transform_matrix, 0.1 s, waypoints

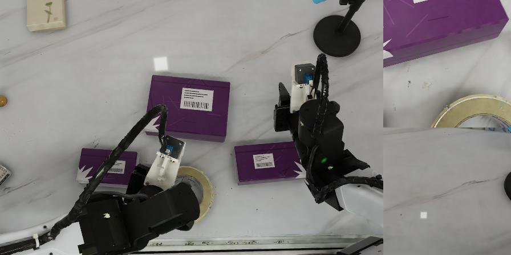R 361 -211 109, 92 5 -39, 8 -99 7, 35. L 180 41 110, 62 -26 -74, -41 -91 -3, 56. Camera -1 5 851, 35 -1 -94, -2 -100 0
right matrix: 0.385 0.084 0.919 0.361 0.094 -0.994 0.052 -0.211 0.918 0.066 -0.391 0.109; gripper: 0.035
left matrix: 0.666 -0.409 0.624 0.180 -0.318 -0.912 -0.258 0.041 0.675 -0.026 -0.737 0.110; gripper: 0.056

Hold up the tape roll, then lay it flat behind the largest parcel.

right matrix: 0.384 0.084 0.920 0.361 0.090 -0.995 0.053 -0.211 0.919 0.062 -0.389 0.109; gripper: 0.034
left matrix: 0.674 -0.379 0.635 0.158 -0.303 -0.925 -0.231 0.023 0.674 -0.036 -0.737 0.115; gripper: 0.055
